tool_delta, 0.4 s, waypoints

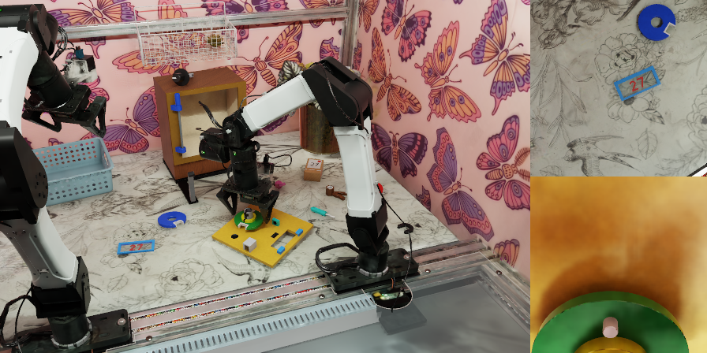R -39 661 946, 7 100 5, 89 -4 -46, 88. L -356 379 828, 12 90 43, 96 0 -27, 93. Camera 715, 0 51 86, 100 0 0

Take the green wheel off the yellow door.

R500493511503498500500 L500500500500500500500
